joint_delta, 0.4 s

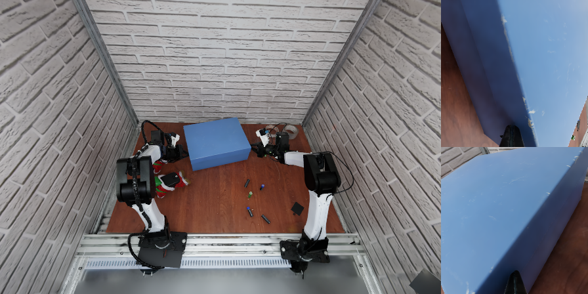R joints 11 125 75 17 -51 -6, 496 -79 91, 38 85 -36, 80 -49 -33, 0. L joints 12 101 61 -25 45 -9, 398 266 102, 45 -63 -63, -2 -71 70, 0. Camera -135 83 886, 61 1 -79, 7 -100 4

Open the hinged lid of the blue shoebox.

R522472499499447497500 L475461499512526486500
